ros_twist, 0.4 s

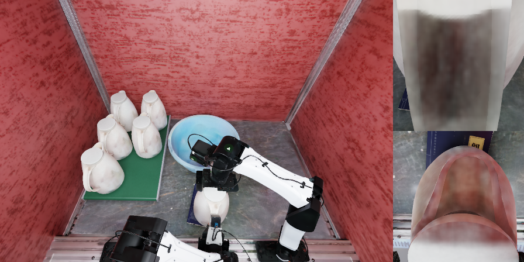R 165 -22 228, 1 4 -100, -3 -100 -4, 89. L 59 -18 112, 83 -5 -56, -7 -100 -2, 23. Camera -125 66 867, 67 -3 -74, -2 -100 3

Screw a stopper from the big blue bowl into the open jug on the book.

right_twist: {linear: {x: -0.001, y: -0.001, z: 0.000}, angular: {x: 0.00, y: 0.00, z: 0.00}}
right_gripper: {position: 0.090}
left_twist: {linear: {x: 0.000, y: 0.000, z: 0.000}, angular: {x: 0.00, y: 0.00, z: 0.00}}
left_gripper: {position: 0.000}
